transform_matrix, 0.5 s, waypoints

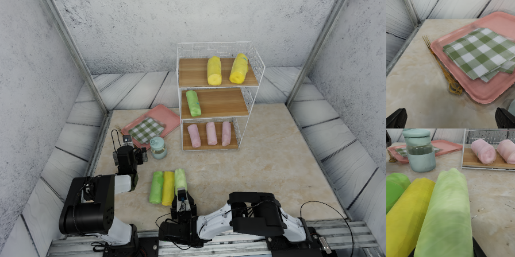R 187 114 32, 96 11 -26, 11 -99 -1, 41. L 393 348 85, 87 21 -44, 19 -98 -10, 93. Camera -117 77 830, 64 -3 -76, -6 -100 0
right matrix: 0.256 0.106 0.961 0.187 0.014 -0.994 0.106 0.114 0.967 -0.014 -0.256 0.032; gripper: 0.041
left matrix: 0.453 0.187 0.872 0.393 -0.004 -0.977 0.212 0.348 0.892 -0.100 -0.441 0.085; gripper: 0.093

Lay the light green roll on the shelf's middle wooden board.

right matrix: 0.213 0.053 0.976 0.239 0.043 -0.998 0.045 0.040 0.976 0.033 -0.215 0.186; gripper: 0.000
left matrix: 0.452 0.188 0.872 0.393 -0.004 -0.977 0.212 0.348 0.892 -0.100 -0.441 0.085
